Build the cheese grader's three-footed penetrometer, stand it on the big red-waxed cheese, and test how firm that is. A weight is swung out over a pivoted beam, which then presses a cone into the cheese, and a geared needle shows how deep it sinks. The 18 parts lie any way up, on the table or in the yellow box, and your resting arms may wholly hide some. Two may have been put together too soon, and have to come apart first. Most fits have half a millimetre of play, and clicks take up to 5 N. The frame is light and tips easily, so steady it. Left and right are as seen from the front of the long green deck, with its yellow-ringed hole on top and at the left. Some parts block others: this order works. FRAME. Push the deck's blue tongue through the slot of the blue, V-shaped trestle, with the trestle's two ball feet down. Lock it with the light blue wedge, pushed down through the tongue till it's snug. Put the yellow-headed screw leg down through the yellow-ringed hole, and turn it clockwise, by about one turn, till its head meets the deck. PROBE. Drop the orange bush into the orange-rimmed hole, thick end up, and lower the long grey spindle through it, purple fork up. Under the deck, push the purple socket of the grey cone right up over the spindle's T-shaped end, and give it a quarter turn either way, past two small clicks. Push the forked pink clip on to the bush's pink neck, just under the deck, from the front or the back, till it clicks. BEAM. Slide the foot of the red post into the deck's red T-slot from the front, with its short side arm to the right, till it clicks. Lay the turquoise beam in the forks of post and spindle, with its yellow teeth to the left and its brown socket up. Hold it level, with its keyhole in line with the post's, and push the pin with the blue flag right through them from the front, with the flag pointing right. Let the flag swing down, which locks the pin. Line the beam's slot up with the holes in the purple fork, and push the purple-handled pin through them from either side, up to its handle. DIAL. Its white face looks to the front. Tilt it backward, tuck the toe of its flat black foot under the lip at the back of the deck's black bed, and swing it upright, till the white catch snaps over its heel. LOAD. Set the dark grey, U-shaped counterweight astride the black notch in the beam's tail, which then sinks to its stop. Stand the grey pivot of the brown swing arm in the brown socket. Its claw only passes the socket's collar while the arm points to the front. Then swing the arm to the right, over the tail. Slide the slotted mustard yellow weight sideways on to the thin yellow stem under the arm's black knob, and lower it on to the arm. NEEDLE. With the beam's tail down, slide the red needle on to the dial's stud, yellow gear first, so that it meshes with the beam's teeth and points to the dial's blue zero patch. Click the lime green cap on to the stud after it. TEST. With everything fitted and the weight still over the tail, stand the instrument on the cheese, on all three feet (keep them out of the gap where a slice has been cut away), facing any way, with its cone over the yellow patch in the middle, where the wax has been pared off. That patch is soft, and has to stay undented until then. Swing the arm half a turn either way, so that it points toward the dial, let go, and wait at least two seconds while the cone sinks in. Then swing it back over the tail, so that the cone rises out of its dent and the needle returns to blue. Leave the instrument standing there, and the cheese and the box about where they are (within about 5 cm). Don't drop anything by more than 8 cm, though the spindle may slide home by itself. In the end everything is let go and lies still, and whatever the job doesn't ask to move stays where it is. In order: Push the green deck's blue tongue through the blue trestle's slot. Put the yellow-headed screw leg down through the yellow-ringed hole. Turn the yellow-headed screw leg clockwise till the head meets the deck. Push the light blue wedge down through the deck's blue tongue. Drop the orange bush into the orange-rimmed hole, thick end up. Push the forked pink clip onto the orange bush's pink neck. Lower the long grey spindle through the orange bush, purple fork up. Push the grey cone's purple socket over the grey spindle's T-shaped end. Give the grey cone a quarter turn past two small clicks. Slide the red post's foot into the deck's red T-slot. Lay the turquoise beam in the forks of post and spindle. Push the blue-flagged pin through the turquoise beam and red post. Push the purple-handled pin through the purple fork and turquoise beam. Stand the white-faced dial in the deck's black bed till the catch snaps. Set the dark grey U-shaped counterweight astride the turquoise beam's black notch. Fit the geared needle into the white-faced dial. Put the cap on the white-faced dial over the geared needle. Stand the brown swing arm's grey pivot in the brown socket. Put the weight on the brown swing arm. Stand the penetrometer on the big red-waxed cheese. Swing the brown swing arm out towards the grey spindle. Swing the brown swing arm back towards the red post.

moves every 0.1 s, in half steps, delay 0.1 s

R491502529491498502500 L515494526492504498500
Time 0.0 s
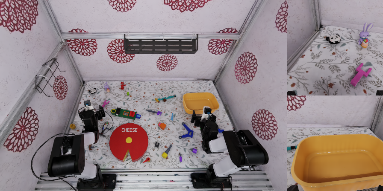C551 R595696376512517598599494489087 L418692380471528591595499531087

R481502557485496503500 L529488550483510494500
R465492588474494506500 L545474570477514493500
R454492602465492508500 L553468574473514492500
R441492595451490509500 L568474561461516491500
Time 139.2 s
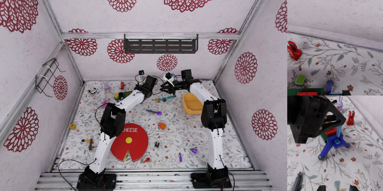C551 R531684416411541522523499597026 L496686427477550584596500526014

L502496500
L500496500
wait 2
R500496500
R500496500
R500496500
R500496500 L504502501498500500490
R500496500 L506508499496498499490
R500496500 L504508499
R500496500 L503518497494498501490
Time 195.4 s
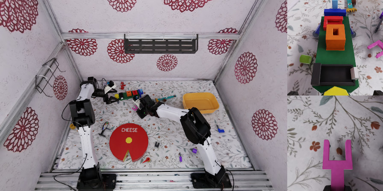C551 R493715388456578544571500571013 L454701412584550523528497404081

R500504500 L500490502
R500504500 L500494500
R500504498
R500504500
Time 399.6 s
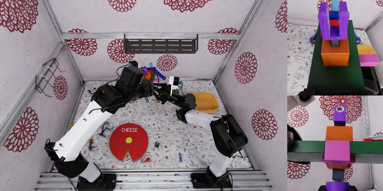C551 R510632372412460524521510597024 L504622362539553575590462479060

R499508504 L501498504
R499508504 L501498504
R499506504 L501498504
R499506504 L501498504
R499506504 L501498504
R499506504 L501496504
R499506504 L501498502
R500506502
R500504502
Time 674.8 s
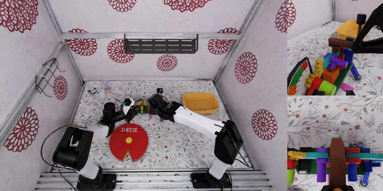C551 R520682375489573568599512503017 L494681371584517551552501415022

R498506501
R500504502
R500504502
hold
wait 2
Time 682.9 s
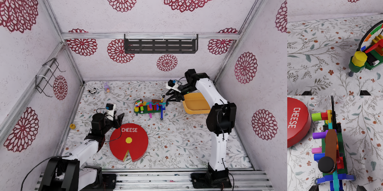C551 R539677389421561499499500600042 L461690367537535586593486466052

R501502486495496503500 L309574472465386500500
R501500488 L309574464471386501500
R501500488 L308570460474384504500
R500500490 L307570457480384508500
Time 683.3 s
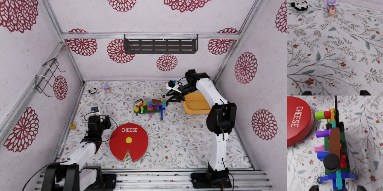C551 R539677388421561498498501600042 L435699365490549587597484521052

R500500492 L307562455483384512500
R501500494 L316540459492390517500
R501502496 L326514472503398523500
L353500478509414525500
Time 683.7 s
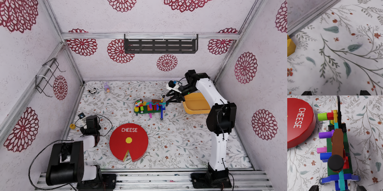C551 R539677387420560496497502600042 L408713359446560560572497569052

L378496478509428525500
L422486482510452519500
L454480487511470515500
L476478490510482511500
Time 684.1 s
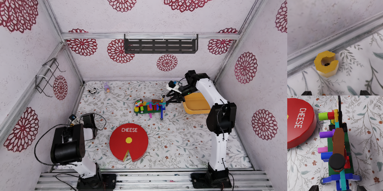C551 R539678387420560496497503600042 L392716357426554540548502587052

L483484492506488508500
L486488491503490507500
L487490493503490507500
L489492493503492505500
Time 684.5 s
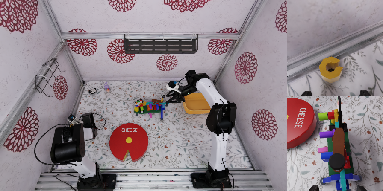C551 R539678387420560496497503600042 L391714357423551538545501589052

L493494496501494502500
L497498497
hold
hold
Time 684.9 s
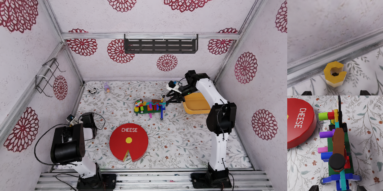C551 R539678387420560496497503600042 L389713356421549537542500591052

L502504499
L502504499
L502504499
hold
hold
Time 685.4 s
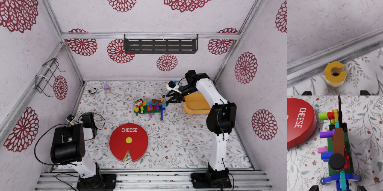C551 R539678387420560496497503600042 L389713356421549536542500591052

hold
hold
hold
L497502497499516496500
L494504492496530491500
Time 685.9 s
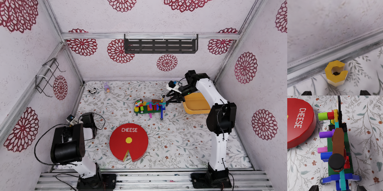C551 R539678387420560496497503600042 L389713356421550536542501591052

L494504490498544491500
L501500494501554494500
L510496509502550499500
L515492516505552503500
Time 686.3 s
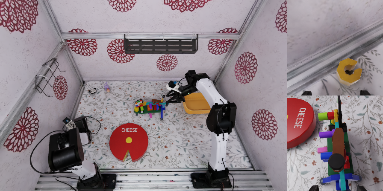C551 R539678387420560496497503600042 L386716351430556544553500585052

L514488518508552508500
L510486511510552511500
L510484511511550515500
L514478520513540513500
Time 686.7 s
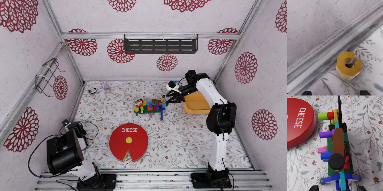C551 R539678387420560496497503600042 L386717350439556556568500573052

L516478520512530511500
L516482518508520508500
L512490511505514505500
L511494505503510505500
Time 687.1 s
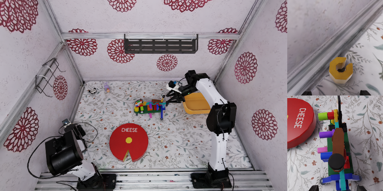C551 R539678387420560496497503600042 L386715352444552565576500565052

L509494504503508503500
L508496502503506503500
L504496501
L502496500
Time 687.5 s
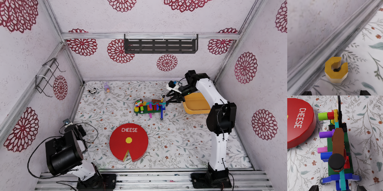C551 R539678387420560496497503600042 L387715353446551567578501563052

hold
hold
hold
hold
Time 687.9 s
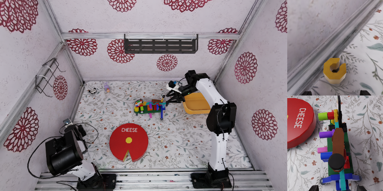C551 R539678387420560496497503600042 L388715353446550568579501562052

L490510508
L481516518500502498500
L483516519
L479506528
L480494532505502503500
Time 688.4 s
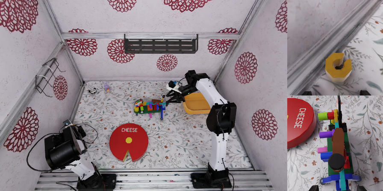C551 R539678387420560496497503600042 L386719353447553567578500562052

L481496530505502503500
L483498527
L484500523
L484500525
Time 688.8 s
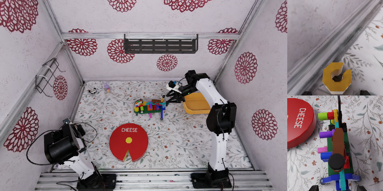C551 R539678387420560496497503600042 L384720356447552568579500561052

L487498522
L487498522
L485498521
L487500520
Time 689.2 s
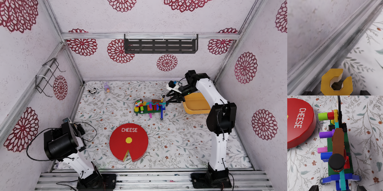C551 R539678387420560496497503600042 L383720358447551568579500561052

L490498516
L493496511
L493496511
L493496511
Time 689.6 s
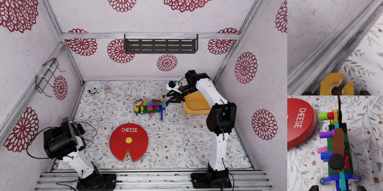C551 R539678387420560496497503600042 L382721359447551568579500561052

L493496511
L494496509
L497498505
hold
